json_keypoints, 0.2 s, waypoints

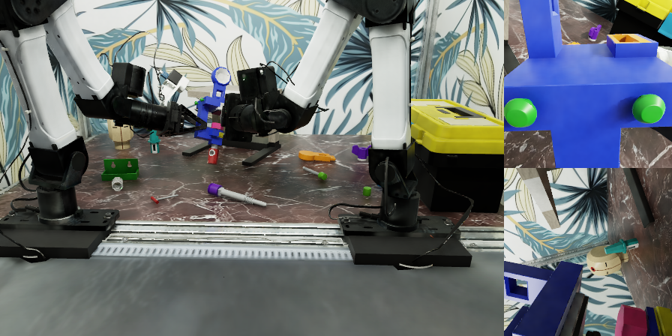R 283 29 157, 85 49 -17, -24 9 -97, 0. L 274 88 138, 41 -87 -27, -80 -49 34, 26. Camera -658 -73 354, 95 4 -32, 4 -100 0
{"right": {"points": [180.6, -30.1, 177.1, 285.5, 28.2, 166.8, 280.7, 30.0, 147.5]}, "left": {"points": [224.3, 192.5, 170.1, 255.6, 77.0, 145.5, 292.5, 99.6, 129.6]}}

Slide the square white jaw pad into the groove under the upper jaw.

{"right": {"points": [199.0, -23.1, 173.1, 299.4, 42.8, 164.5, 294.2, 45.1, 145.3]}, "left": {"points": [224.3, 192.5, 170.1, 266.0, 83.4, 141.0, 282.0, 93.2, 134.1]}}
